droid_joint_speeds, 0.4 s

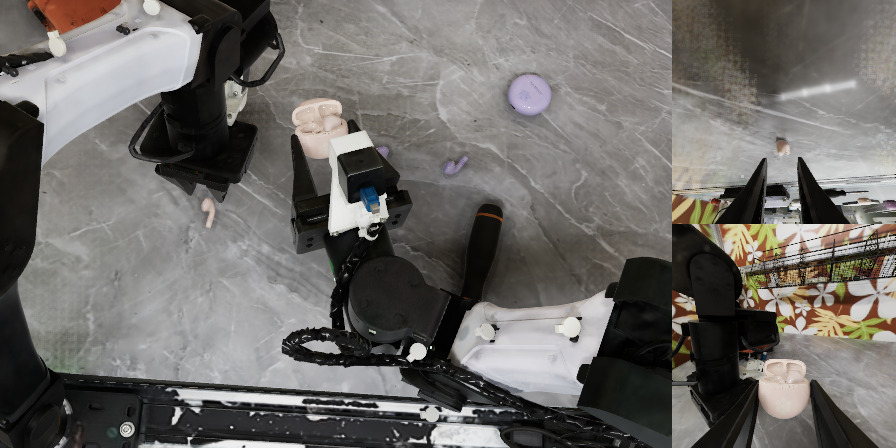R joints 68 103 33 70 49 5, 259 30 171, 94 35 -1, 34 -94 -9, 49. L joints -28 112 75 -68 5 -16, 254 159 39, -25 6 -97, -21 -98 0, 32. Camera -6 5 803, 29 2 -96, 6 -100 0

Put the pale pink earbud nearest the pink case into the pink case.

[0.00, 0.00, 0.00, 0.00, 0.00, 0.00, 0.94, 0.00, 0.05, -0.04, 0.09, 0.01, 0.00, 0.67]
